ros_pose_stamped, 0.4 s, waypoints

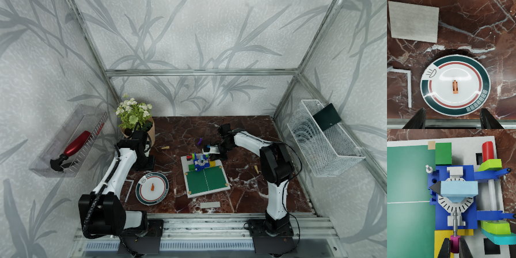R 343 -48 73, -10 55 -83, 99 16 -1, 10. L 245 297 153, 13 0 -99, 1 -100 1, 59. Camera -125 54 902, 64 0 -77, 0 -100 -1
right_pose: {position: {x: 0.3426, y: -0.0485, z: 0.0729}, orientation: {x: -0.620, y: -0.728, z: -0.186, w: 0.225}}
right_gripper: {position: 0.0102}
left_pose: {position: {x: 0.2448, y: 0.2969, z: 0.1531}, orientation: {x: 0.998, y: 0.005, z: 0.065, w: 0.003}}
left_gripper: {position: 0.0593}

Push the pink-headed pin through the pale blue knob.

right_pose: {position: {x: 0.3438, y: -0.0450, z: 0.0720}, orientation: {x: -0.621, y: -0.728, z: -0.188, w: 0.223}}
right_gripper: {position: 0.0000}
left_pose: {position: {x: 0.2447, y: 0.2966, z: 0.1527}, orientation: {x: 0.998, y: 0.003, z: 0.068, w: 0.005}}
left_gripper: {position: 0.0599}
